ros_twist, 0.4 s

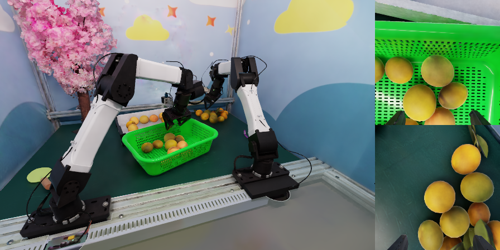R 546 -328 113, 38 12 -92, 66 -73 18, 64. L 292 -48 117, 41 16 -90, 40 -92 2, 67. Camera -402 90 432, 88 -26 -40, -28 -96 0

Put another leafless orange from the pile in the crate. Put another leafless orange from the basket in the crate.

right_twist: {linear: {x: 0.041, y: 0.007, z: -0.107}, angular: {x: -0.15, y: 0.02, z: -0.04}}
right_gripper: {position: 0.064}
left_twist: {linear: {x: 0.051, y: 0.006, z: -0.110}, angular: {x: 0.09, y: 0.08, z: 0.01}}
left_gripper: {position: 0.073}
